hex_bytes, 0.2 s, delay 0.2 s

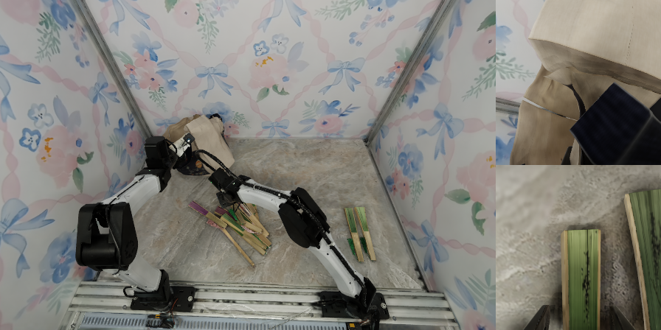R -104 827 475, -20 89 40, 90 0 45, 46. L -306 635 605, -3 39 92, 61 74 -29, 7. Camera 850, -2 78 62, 100 3 0

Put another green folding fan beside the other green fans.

8037F7802800800800833800800800800800800FFF
